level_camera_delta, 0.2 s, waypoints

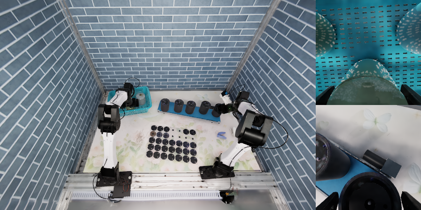R 462 766 590, -22 78 59, 95 2 31, 84. L -229 820 648, -5 95 29, 99 1 14, 90. Camera 883, -1 78 63, 100 1 0

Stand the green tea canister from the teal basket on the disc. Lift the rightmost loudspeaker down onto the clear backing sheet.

R502502501497500498501 L499501501501500500500
